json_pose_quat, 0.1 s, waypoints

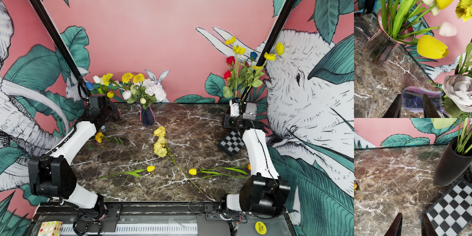R 393 -329 249, 71 12 -69, 2 -99 -16, 25. L 475 296 255, 85 8 -52, 44 -64 63, 28. Camera -118 -53 882, 63 -2 -77, 0 -100 2
{"right": {"position": [0.393, -0.329, 0.249], "rotation": [0.076, -0.919, 0.021, -0.386], "gripper": 0.025}, "left": {"position": [0.475, 0.296, 0.255], "rotation": [0.178, 0.781, 0.387, 0.457], "gripper": 0.028}}

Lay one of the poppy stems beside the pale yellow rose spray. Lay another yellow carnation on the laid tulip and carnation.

{"right": {"position": [0.421, -0.364, 0.288], "rotation": [0.061, -0.883, 0.047, -0.463], "gripper": 0.024}, "left": {"position": [0.487, 0.289, 0.300], "rotation": [0.208, 0.745, 0.337, 0.536], "gripper": 0.029}}
